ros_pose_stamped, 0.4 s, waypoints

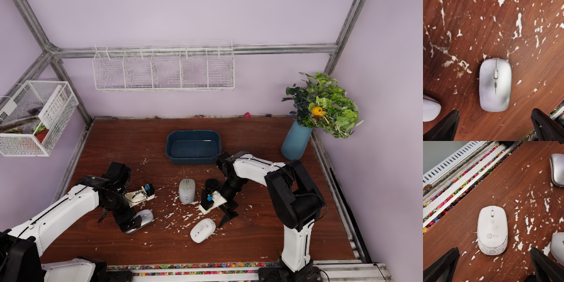R 197 -56 78, -46 53 -71, 76 65 -1, 88. L 203 224 81, 8 -15 -99, -84 -54 1, 88. Camera -127 -50 886, 63 -1 -77, -2 -100 0
right_pose: {position: {x: 0.1968, y: -0.0557, z: 0.0779}, orientation: {x: -0.389, y: -0.839, z: -0.156, w: 0.348}}
right_gripper: {position: 0.0880}
left_pose: {position: {x: 0.2026, y: 0.2244, z: 0.0806}, orientation: {x: 0.875, y: -0.478, z: 0.070, w: 0.046}}
left_gripper: {position: 0.0882}

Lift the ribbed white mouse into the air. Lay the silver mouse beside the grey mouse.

right_pose: {position: {x: 0.1802, y: -0.0419, z: 0.0252}, orientation: {x: -0.386, y: -0.840, z: -0.150, w: 0.351}}
right_gripper: {position: 0.0883}
left_pose: {position: {x: 0.2027, y: 0.2190, z: 0.0210}, orientation: {x: 0.868, y: -0.490, z: 0.065, w: 0.043}}
left_gripper: {position: 0.0884}
